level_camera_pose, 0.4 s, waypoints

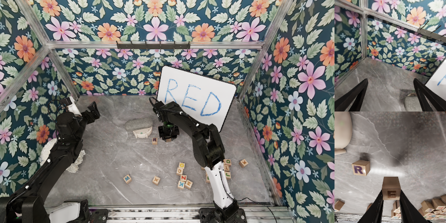R 9 823 476, 0 100 -2, 98 0 17, 29. L -382 613 525, -11 15 98, 94 -29 15, 93. Camera 895, 0 78 63, 100 0 0
R502706369500600498598500517029 L404653381489515598594471515093

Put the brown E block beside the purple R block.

R498710372501600498600499501000
